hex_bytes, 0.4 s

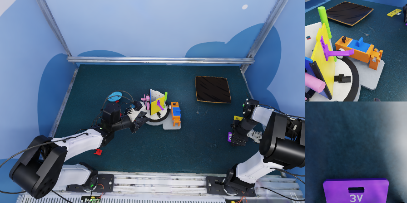R 421 833 347, 0 100 0, -33 0 -94, 75. L -33 702 398, 82 35 45, 48 0 -88, 29. Camera 847, 0 82 57, 100 0 0

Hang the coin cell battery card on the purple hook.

8067FF7F67F78077FB52A800800800800800800ACA
